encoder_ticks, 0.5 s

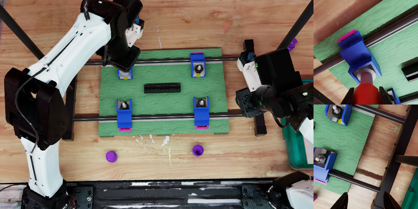R joints 21 67 52 -53 0 0, 248 -215 133, 36 13 -92, 34 -94 0, 49. L joints -28 121 107 -76 -1 2, 364 122 99, 0 1 -100, -49 -87 -1, 30. Camera -7 3 846, 32 3 -95, -1 -100 -3
2286,2810,2644,1448,2048,2048,49,1732,3429,3265,1185,2037,2074,30

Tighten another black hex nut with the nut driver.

2286,2810,2644,1448,2048,2048,49,1738,3427,3255,1199,2036,2911,18
